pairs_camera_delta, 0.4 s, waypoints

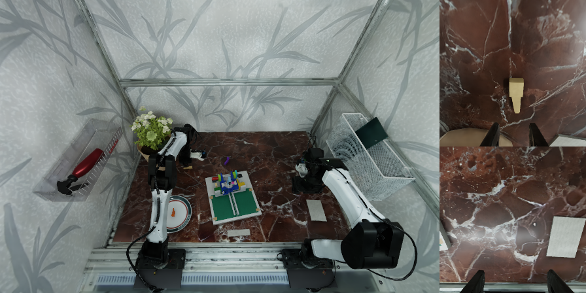R 362 197 809, 1 53 85, 100 -1 0, 60. L -194 96 1034, -10 64 76, 14 76 -63, 28. Camera 902, -1 -64 -77

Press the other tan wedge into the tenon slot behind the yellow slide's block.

R: rotation rx=-0.1 ry=+0.0 rz=+0.0 grip=+1 | L: position x=-3 y=+24 z=+23 rotation rx=-0.1 ry=-0.1 rz=+0.0 grip=+1
